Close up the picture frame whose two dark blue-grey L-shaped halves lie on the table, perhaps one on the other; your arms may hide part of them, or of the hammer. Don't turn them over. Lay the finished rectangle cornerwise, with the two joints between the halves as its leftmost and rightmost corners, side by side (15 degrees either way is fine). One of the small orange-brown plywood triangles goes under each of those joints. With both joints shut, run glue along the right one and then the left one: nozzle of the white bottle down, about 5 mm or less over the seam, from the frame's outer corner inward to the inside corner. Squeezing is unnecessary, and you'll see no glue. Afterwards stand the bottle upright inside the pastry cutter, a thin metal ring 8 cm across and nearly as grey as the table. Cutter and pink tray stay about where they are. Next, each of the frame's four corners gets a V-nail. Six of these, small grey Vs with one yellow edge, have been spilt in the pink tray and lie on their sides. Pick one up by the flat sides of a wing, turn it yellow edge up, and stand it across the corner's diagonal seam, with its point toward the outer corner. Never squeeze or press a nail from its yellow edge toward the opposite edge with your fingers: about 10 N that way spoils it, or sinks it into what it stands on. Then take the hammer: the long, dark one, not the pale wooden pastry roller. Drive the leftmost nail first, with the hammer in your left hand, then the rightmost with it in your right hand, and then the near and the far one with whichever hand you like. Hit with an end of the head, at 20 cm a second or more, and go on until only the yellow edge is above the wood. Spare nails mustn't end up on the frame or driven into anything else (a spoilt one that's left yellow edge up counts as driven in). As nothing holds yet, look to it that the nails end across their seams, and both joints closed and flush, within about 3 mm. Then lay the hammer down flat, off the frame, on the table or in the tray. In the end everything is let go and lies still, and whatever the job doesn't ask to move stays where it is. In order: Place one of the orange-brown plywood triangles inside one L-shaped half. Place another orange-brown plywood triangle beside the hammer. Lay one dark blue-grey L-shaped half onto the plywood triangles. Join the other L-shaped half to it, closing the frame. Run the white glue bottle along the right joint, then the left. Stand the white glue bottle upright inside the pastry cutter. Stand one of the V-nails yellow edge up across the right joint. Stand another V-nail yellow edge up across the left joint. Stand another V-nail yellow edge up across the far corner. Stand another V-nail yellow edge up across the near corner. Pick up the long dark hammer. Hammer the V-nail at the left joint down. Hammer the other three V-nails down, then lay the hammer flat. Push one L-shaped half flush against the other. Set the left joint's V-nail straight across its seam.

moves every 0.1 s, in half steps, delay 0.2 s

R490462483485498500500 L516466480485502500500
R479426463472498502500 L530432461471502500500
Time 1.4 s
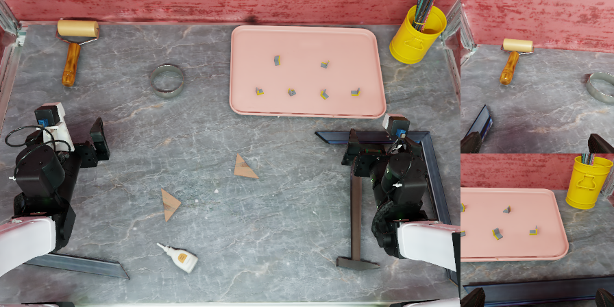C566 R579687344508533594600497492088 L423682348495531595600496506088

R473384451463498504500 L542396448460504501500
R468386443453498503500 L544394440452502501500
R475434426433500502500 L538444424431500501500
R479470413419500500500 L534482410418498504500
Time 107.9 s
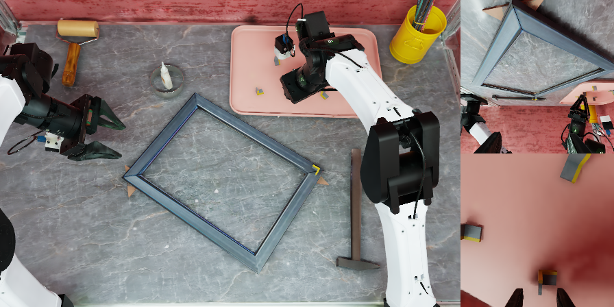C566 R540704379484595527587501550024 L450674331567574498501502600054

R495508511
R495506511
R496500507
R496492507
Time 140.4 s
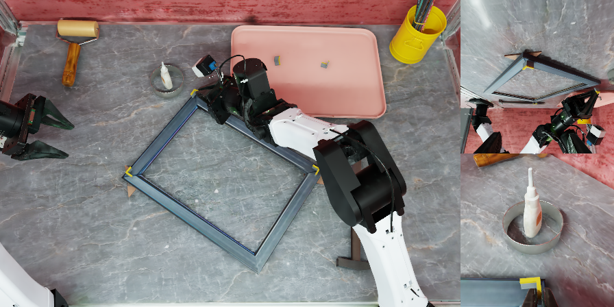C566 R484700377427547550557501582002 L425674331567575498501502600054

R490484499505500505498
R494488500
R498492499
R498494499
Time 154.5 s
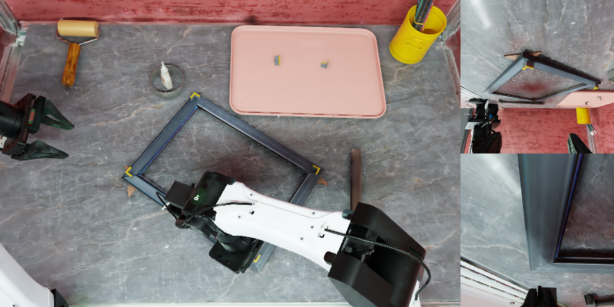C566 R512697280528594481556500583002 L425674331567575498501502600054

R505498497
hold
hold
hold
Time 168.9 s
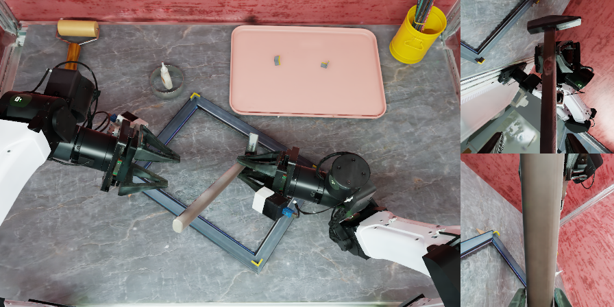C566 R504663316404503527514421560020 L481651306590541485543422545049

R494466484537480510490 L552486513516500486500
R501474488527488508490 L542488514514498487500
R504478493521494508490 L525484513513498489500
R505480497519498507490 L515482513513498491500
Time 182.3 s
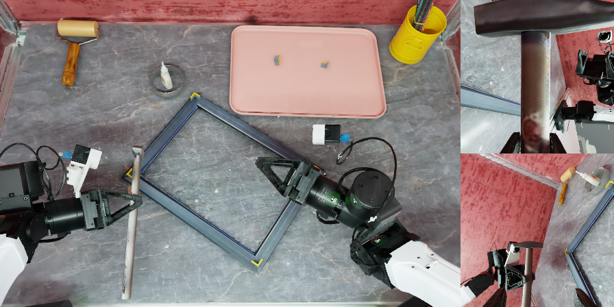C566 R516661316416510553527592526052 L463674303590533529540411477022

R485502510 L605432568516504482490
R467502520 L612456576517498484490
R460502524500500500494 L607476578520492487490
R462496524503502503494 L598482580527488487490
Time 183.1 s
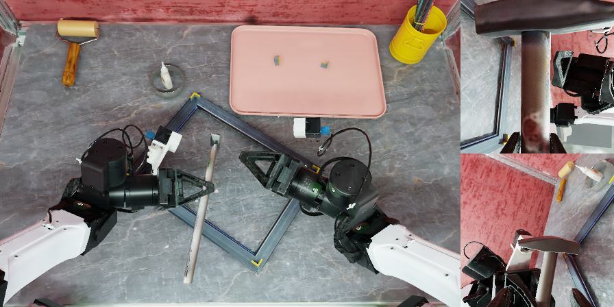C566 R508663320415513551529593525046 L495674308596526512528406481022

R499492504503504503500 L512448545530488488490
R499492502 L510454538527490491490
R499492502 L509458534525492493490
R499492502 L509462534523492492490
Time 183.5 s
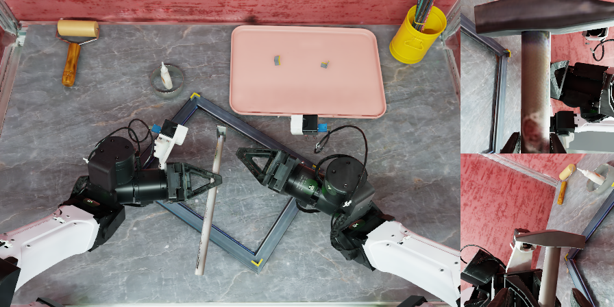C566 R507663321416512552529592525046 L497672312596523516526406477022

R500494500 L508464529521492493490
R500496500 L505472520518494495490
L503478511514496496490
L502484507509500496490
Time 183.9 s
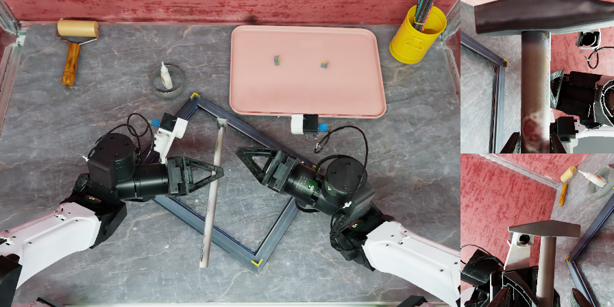C566 R507662321416511553528592526046 L498670315596521520526407473022

L501490502
L500496500
hold
L499504498
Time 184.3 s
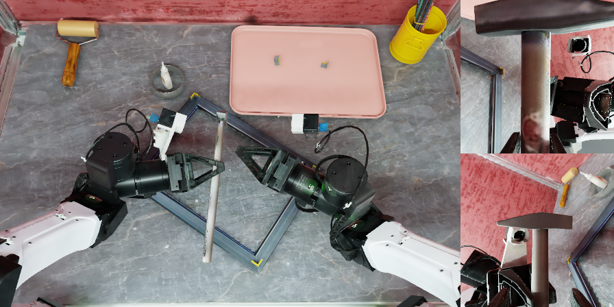C566 R507661321416510553528592526046 L499667316596518522524408469022

L499504498
L499504498
L499504498
L499504498
L501504496
L501504496
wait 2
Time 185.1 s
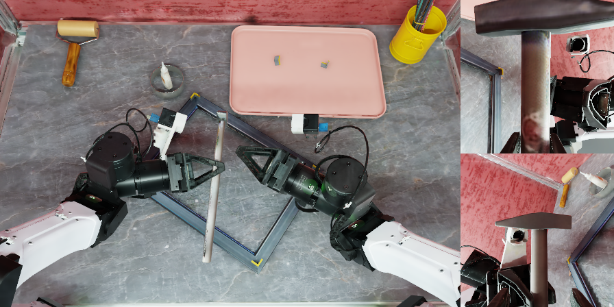C566 R507661321416510553528592526046 L499667316596518521524408468022

R483504508
R470506516
R462504523
R463490527
R472480525507502506500
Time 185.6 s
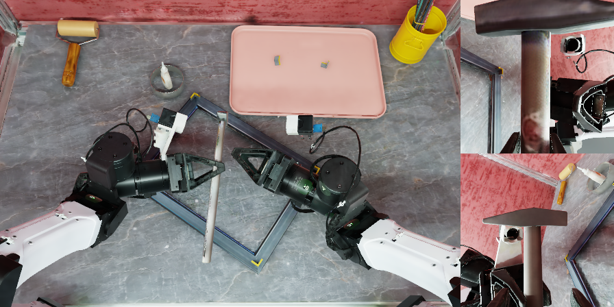C566 R505664322416513552529592524046 L499667316596518521524408468022

R477480521507502506500
R480484519505502504500
R480484517
R480484517
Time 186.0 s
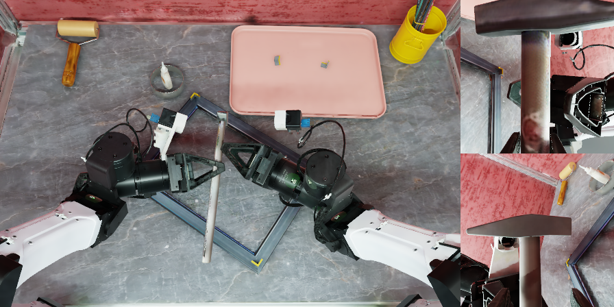C566 R501665324416512552529592525046 L499667316596518521524408468022

R482488518
R485490515
R488488511
R491486508
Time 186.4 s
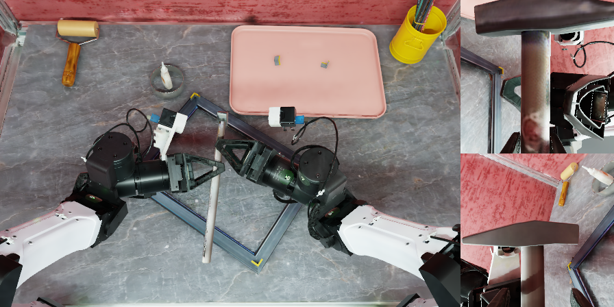C566 R498665326416512552529592525046 L499667316596518521524408468022

R493484509
R495486509
R495486509
R496490507
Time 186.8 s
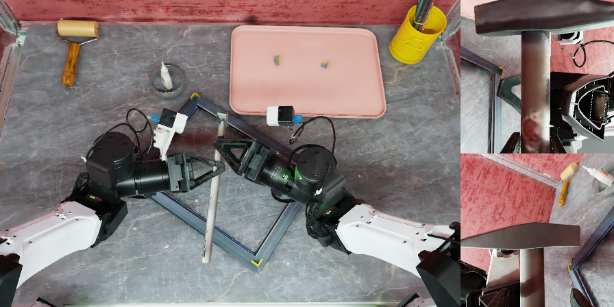C566 R497664326416512553529592525046 L499667316596518521524408468022

R499494504
hold
hold
hold
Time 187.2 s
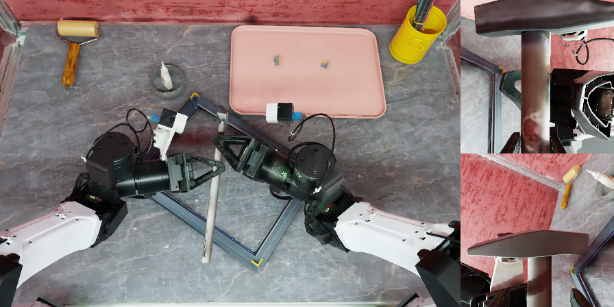C566 R497663327416510553528592526046 L499667316596518521524408468022

R500500500499500502460
R500500500499500502460
R500500500500500500474
R500498500500498500481
R500498500500498500481
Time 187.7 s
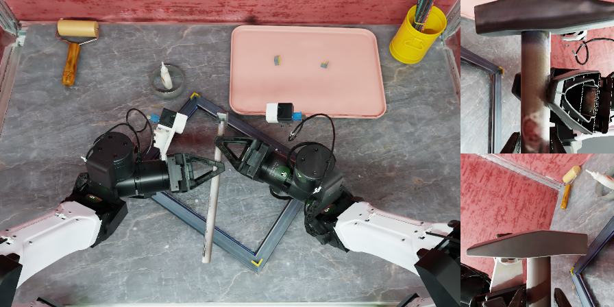C566 R497663327416510553528592526019 L499667316596518521524408468022

R500498500500498500481
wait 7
R499498498
hold
hold
hold
hold
hold
L500500500500500500533
L500500500500500500533
L500500500498498499526
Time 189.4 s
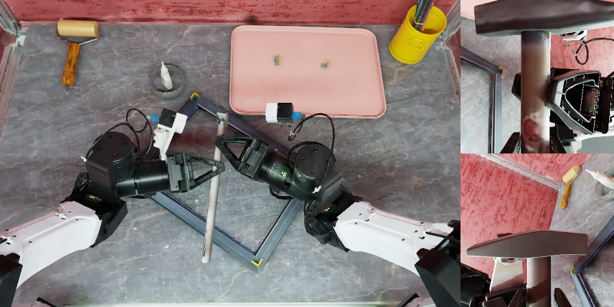C566 R497663327416511553528592526020 L499667316596518521524408468025

R501486502505502504490 L499508498
R501480504509504507490 L499510498493498502500
R501480504509504507490 L499510498493498502500
R513480499509504507490 L465506490493498502500
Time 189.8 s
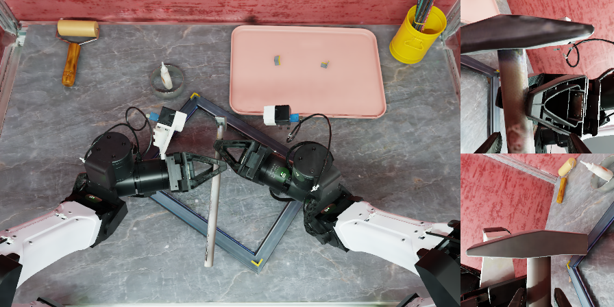C566 R497666326415514551530593523020 L499666316596516522523409466053

R525484493505504504490 L432500485493498502500
R565496483497500495490 L404504487495496509500
R601498475493498490490 L393512496500496515500
R641502474487494480490 L391550510500492529484
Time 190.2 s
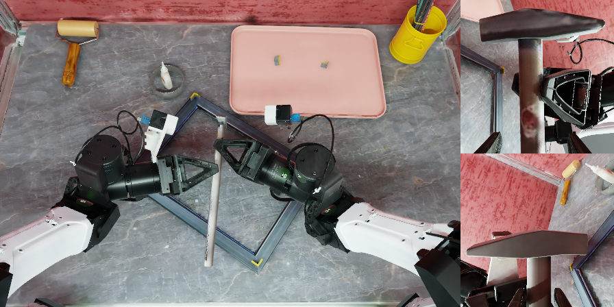C566 R498664326415512551528593525020 L493666316596517524524409468053

R652514464482488474490 L388584522497488541484
R654538450479484473490 L406584523495496553486
R649560437474480476490 L424572520495508561495
R633578428472476482490 L445562509493518569495
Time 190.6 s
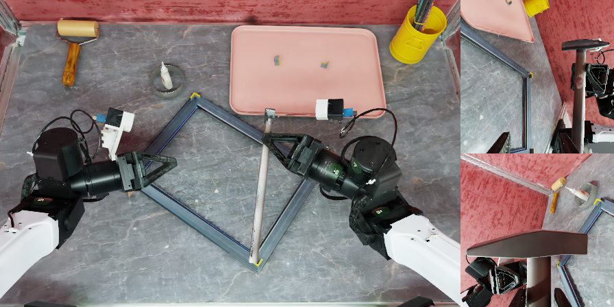C566 R522659327419517556535591523020 L474671320589529534540414469037

R619576426473474486490 L454562495487524573500
R567576432477474493490 L457564484485524575495
R523566440485474502490 L454562480482524576500
R488554453490474505490 L454560479482524578495
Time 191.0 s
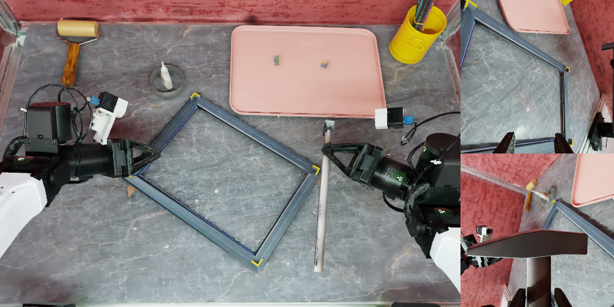C566 R548666323422530555545588515020 L465676327578554532563431464030

R482550460491480508490 L451554482482522578500
R485542466491486508490 L448550485484522579495
R487534471493488509490 L443546488484520579500
R488520476495488509490 L443544490484520579495
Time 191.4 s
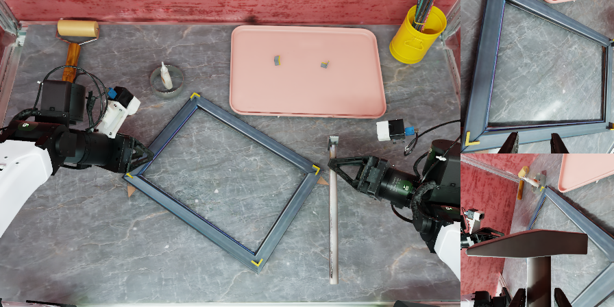C566 R550674320420533549546588515020 L461682328557579523579456458024

R488512476495488509490 L440540491484520579500
R489508474493490509490 L442542492484518577500
R489508474491490508490 L442542492485516573500
R489510472491490508490 L451546488487510554500
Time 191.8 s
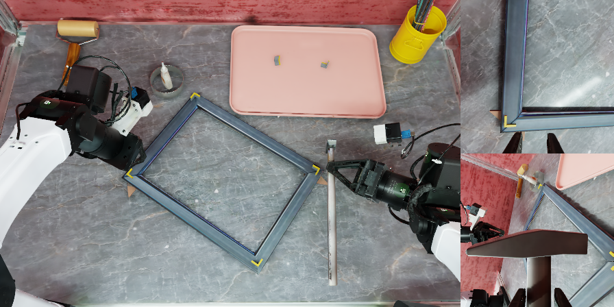C566 R550676320419533549546587517020 L455687329527595516585484450019

R489510472491490508490 L460546488490506535500
R491510474490492507490 L469538491492502521500
R493510479490496505490 L478538490492500512500
R495506488493498504490 L482530489491500510500
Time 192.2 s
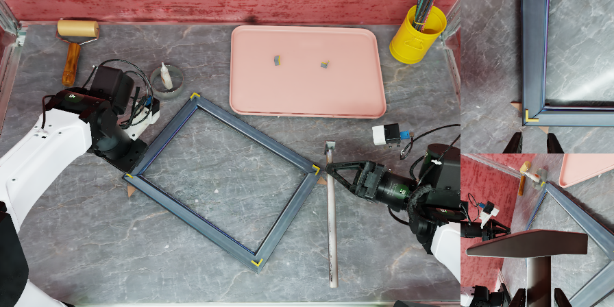C566 R549676319417532547544588518020 L451692329506599513583502445019

R498504493 L487524488490500507500
L487518488490500505500
L489518487490500505500
L489516487490498505500
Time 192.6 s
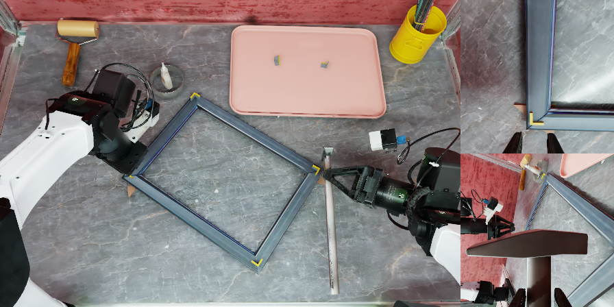C566 R549677316416532544542589516020 L450694330504599513583504444019

L490516485490498505500
L490514485490498505500
L491510487493500504500
L495506490
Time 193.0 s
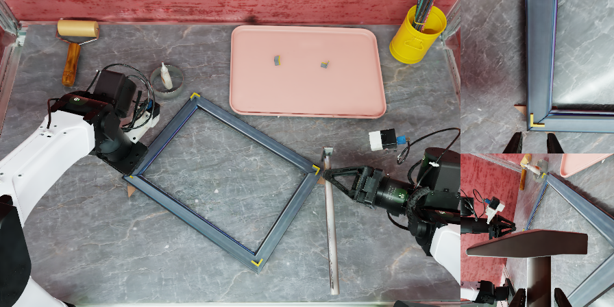C566 R549677316416532544542590516020 L449695330503599512583505444019

L496502493
L497502495
hold
hold
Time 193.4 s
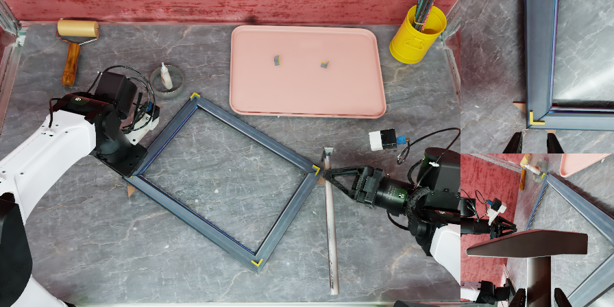C566 R549677316416532544541590515020 L449696328501600510583504444019

hold
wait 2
R500576515465500505490
R501656527428498511490
R499642525435498510490
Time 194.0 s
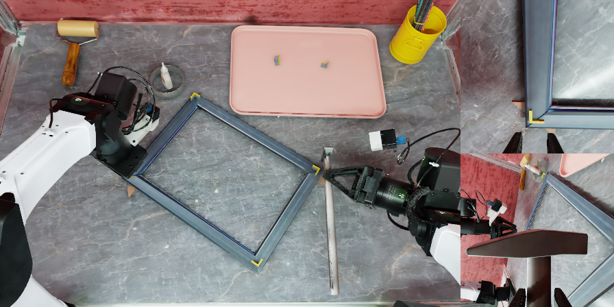C566 R549678316416532544541590514020 L449696328501600509583504444019

R498580514461500505490
R501440490526504491490
R504364472559508482490
R501372473556504485490
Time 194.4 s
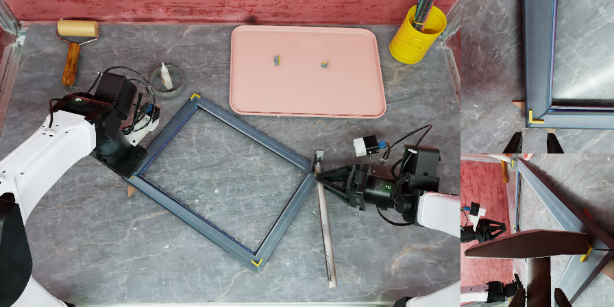C566 R549694320413535534535593493020 L449696328501600509583504444019

R500422492536502491490
hold
R503530503486502498490
R501516502492502498490
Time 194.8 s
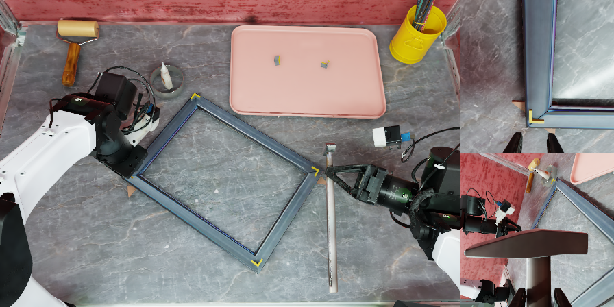C566 R548674316415529545541589520020 L449696328501600509583504444019

R503512503
R503510505
R503506505
R501502504
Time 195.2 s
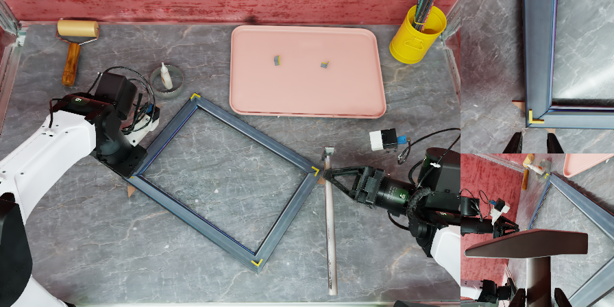C566 R548677316415530544540590516020 L449696328501600509583504444019

hold
R501496504
R499496502
R499496502
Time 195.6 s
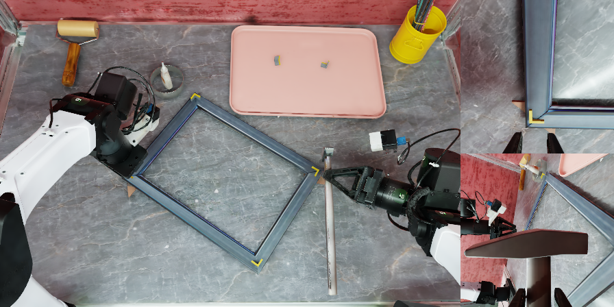C566 R549678316416532544542590514020 L449696328501600509583504444019

R499496502
R499496502
R499496502
R499496502
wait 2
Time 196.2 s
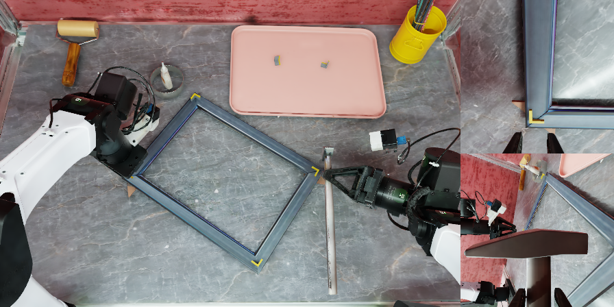C566 R549678316416532544542590515020 L449696328501600509583504444019

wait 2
L500514500496498501500
L498524499491498502500
L498532499489500503500
L497528503491500504500
L498518508
L499512510498498501500
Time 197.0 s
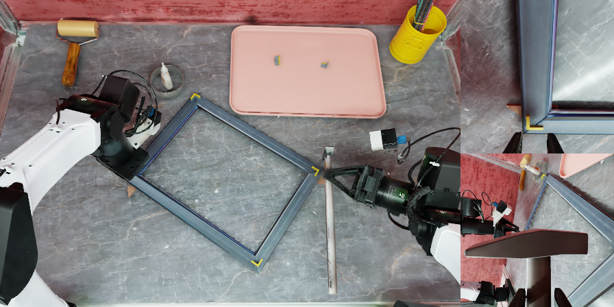C566 R549677317416532544542590515020 L448701327500600504583502444019

L501510513
L501512513498500501500
L500510515
L500504515
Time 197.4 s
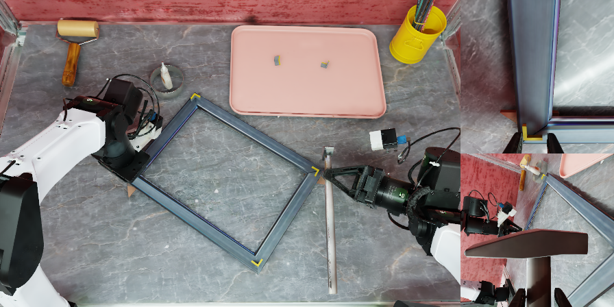C566 R549677317416532544542590515020 L448704326499600500583501444019

L501504513
L501502513
L501502513
L501502513
L501502513
L501502513
L500502508
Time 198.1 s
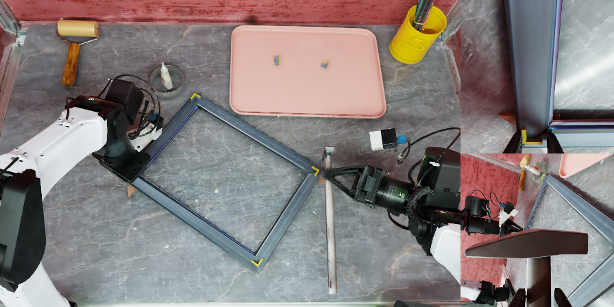C566 R549677317416532544542590515020 L448705326498600499582501443019

L500502506
L499502504
L499502504
L501502504
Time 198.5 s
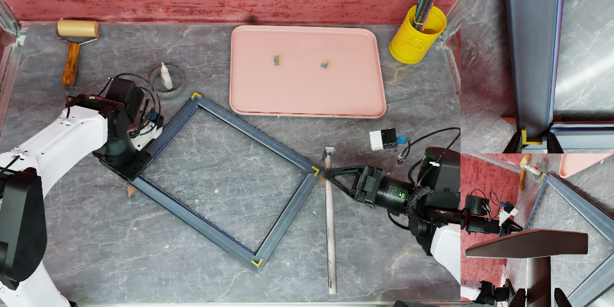C566 R549677317416532544542590515020 L448705327498600499582501443018

L501502504
L499502504
L499502504
L501502504
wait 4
L498502501498498499500
L496502501
L496502501
L495502496
L495502495498498499500
L493502494
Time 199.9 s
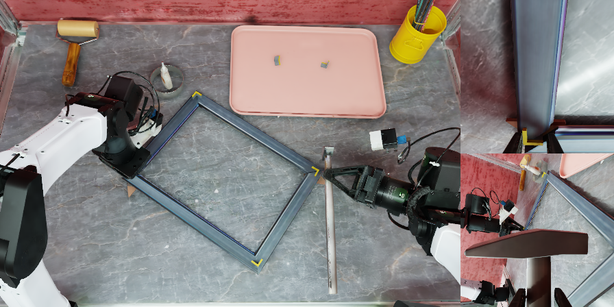C566 R549677317416532544542590515020 L448705328499600500583501444018

L493502494
L493502494
L494502492
L494502492
L494502492
L494502492
L495502490
L495502490
L496502491
L496502491
L496502491
L496502491
L496502491
L496502491
L498502493
L498502493
L498502493
L498502493
L498502493
L498502493
L498502493
L498502493
L498502493
L498502493
L496478493504498499500
L495452495513498498500
L515442521516500496510
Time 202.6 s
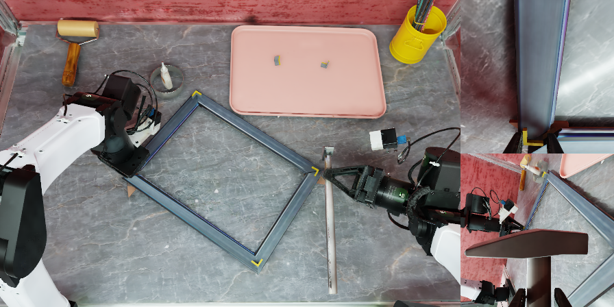C566 R549677317416532544542590515020 L447705329499600501583501445018

L538436550516504496510
L541444553514504496506
L551460560507506496520
L556480551499506498520
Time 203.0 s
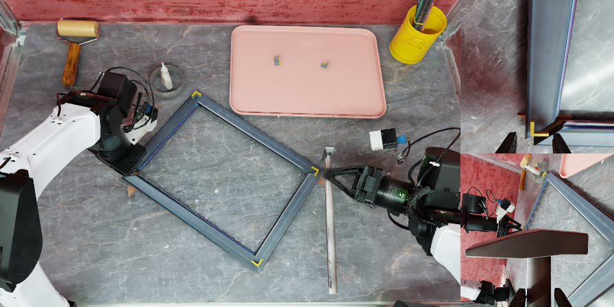C566 R549677317416532544542590515020 L447701332499600505584503445028

L563484557497506497510
L552480544
L540488526497504497500
L532498513494502498500
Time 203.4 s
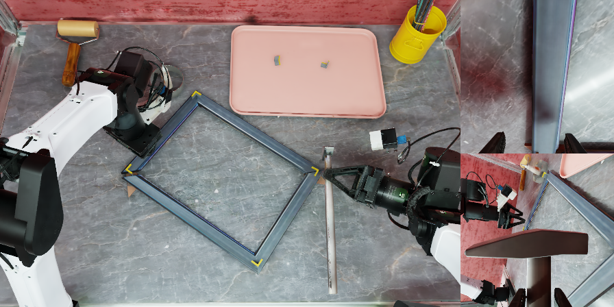C566 R549677317416532544542590515020 L453701342500600506582504442048

L530508511492502500500
L529506508492502500500
L526498505
L522492504499500498500
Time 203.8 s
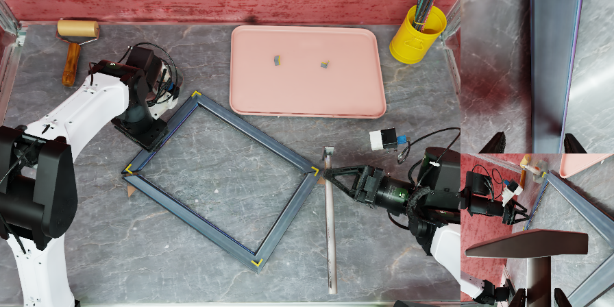C566 R549677317416532544542590515020 L456705345499600502581502442048

L522498502499500498500
L522504502496500499500
L522508502
L522514502496500499505
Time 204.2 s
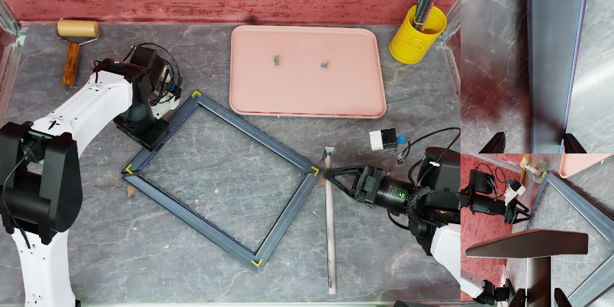C566 R549677317416532544542590515020 L456706346498600500581502441048

L521514500496500499505
L521514498
L524514496
L523514498
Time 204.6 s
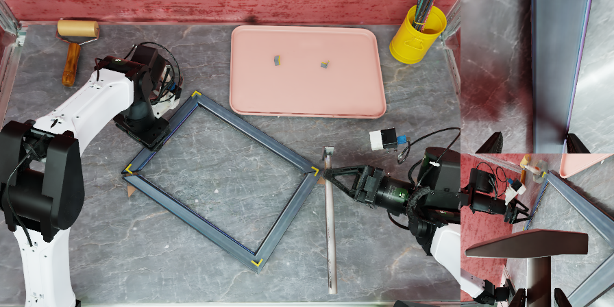C566 R549677317416532544542590515020 L455706346497600499581502441052

L524514496
L523514498
L523514498
L523514498
L524514496
L524514496
L523514498
L524514496
L524514496
L524514496
L524504496
L524494496
L523488498497500497506
L523484500499500496506
L523484498
L524484496
L524484496
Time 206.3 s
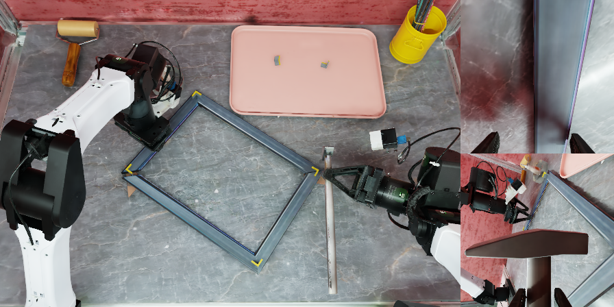C566 R549677317416532544542590515020 L455706346496600498581502441057

L524484496
L521484498
L515486500
L508490500
L502494501
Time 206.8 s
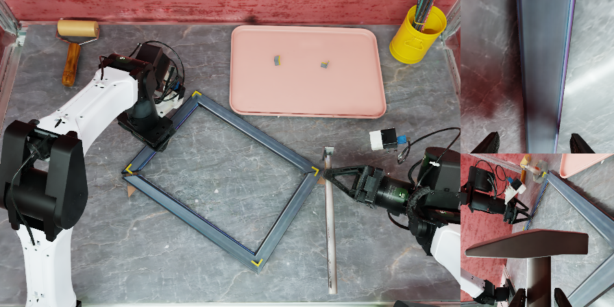C566 R549677317416532544542590515020 L458705346497600498581501441058

L499496502
L499496502
L499496502
L499496502
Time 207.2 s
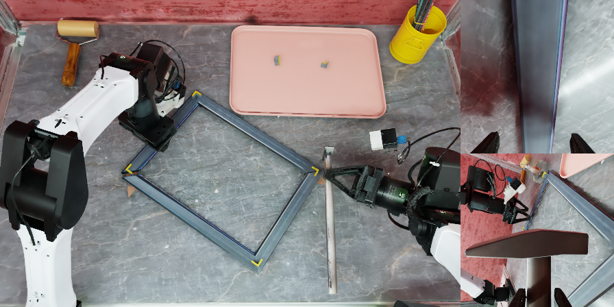C566 R549677317416532544542590515020 L458705345498600497581500441058

L499496502
L499496502
L499496502
L499496502
L499496502
L499496502
L501502502
L501508502
L501514502
L502518501500500500490
L502524499499500502490
L502524494498500501495
L500524494
L500524492
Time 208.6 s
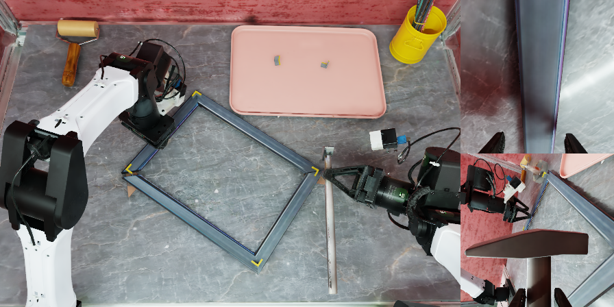C566 R549677317416532544542590515020 L459705347499600499581501441048

L499522489
L499522489
L499522489
L500520492
